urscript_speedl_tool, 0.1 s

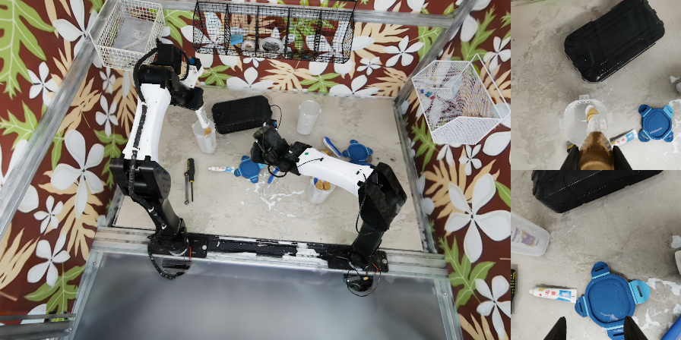R 22 807 498, -35 75 57, 92 37 8, 44. L -178 667 600, 26 85 46, 93 -9 -36, 24. Camera 944, 1 88 47, 100 -2 0

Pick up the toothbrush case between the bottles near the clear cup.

speedl(in_tool([-0.116, 0.209, 0.052, -1.57, -0.86, 1.02]), a=5) # right
rq_move(138) # right
speedl(in_tool([0.001, 0.015, -0.003, -0.06, 0.00, 0.03]), a=5) # left
rq_move(201) # left
